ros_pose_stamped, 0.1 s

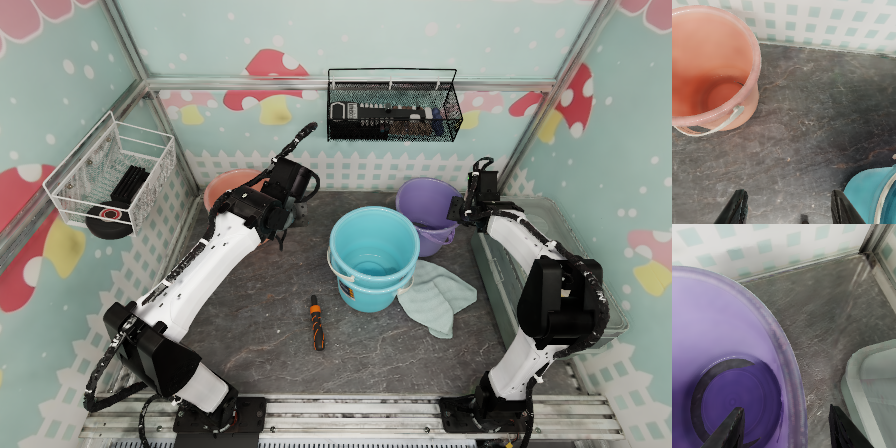R 496 -329 172, 69 -15 -71, -26 -96 -4, 51. L 376 162 294, 71 4 -71, 9 -100 3, 46. Camera -128 59 848, 64 -2 -77, 0 -100 2
right_pose: {position: {x: 0.4955, y: -0.3289, z: 0.1717}, orientation: {x: 0.915, y: -0.130, z: 0.382, w: 0.030}}
right_gripper: {position: 0.0511}
left_pose: {position: {x: 0.3762, y: 0.1624, z: 0.2936}, orientation: {x: -0.923, y: -0.049, z: -0.382, w: 0.003}}
left_gripper: {position: 0.0459}

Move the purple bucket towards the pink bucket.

right_pose: {position: {x: 0.4963, y: -0.3329, z: 0.1695}, orientation: {x: 0.912, y: -0.134, z: 0.387, w: 0.033}}
left_pose: {position: {x: 0.3886, y: 0.2050, z: 0.2803}, orientation: {x: -0.915, y: -0.116, z: -0.384, w: 0.031}}
left_gripper: {position: 0.0464}
